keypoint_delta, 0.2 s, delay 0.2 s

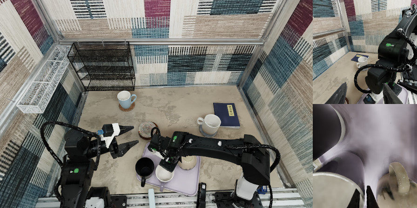R 48 796 272, -8 100 4, 52 0 86, 11. L -96 542 290, 93 3 38, 37 10 -92, 55. Camera 883, -1 78 63, 100 1 0

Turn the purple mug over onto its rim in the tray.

R500508500494501484514500516 L500500500502500496498500504
